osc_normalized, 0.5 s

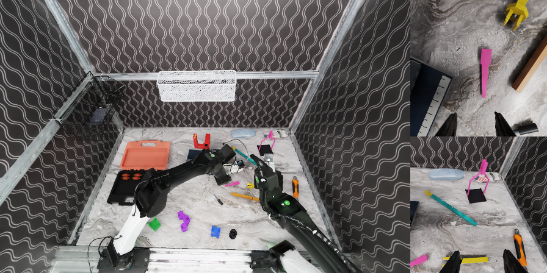R 297 -283 216, 84 -29 -46, -21 -95 22, 45. L 334 -111 75, 15 -31 -94, -94 -33 -4, 42. Camera -82 -44 870, 66 4 -75, 3 -100 -3

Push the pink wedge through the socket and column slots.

[0.000, 0.002, -0.005, -0.007, 0.000, 0.000, 0.03, 0.033, -0.074, -0.006, -0.014, -0.006, -0.011, 0.12]
